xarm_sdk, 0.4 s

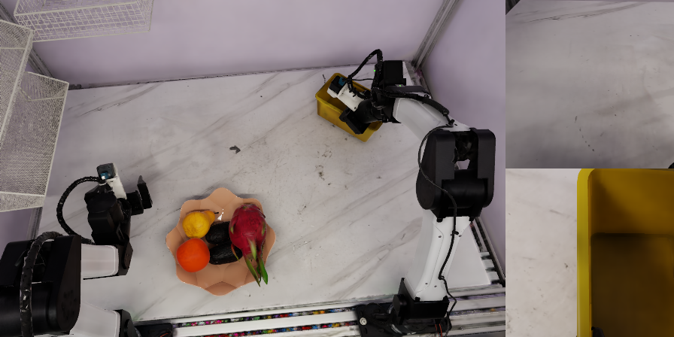R 515 -268 67, 45 34 -83, 72 -68 11, 3. L 364 331 65, 90 14 -42, 13 -99 -6, 93. Camera -40 24 869, 46 -3 -89, -8 -100 -1
right.set_servo_cartesian([515.5, -268.1, 67.0, 172.7, -33.6, 50.7])
right.set_gripper_position(27)
left.set_servo_cartesian([363.9, 331.2, 64.8, -172.3, -64.9, 0.5])
left.set_gripper_position(850)

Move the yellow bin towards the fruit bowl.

right.set_servo_cartesian([493.4, -211.8, 103.6, 172.4, -34.0, 60.6])
right.set_gripper_position(0)
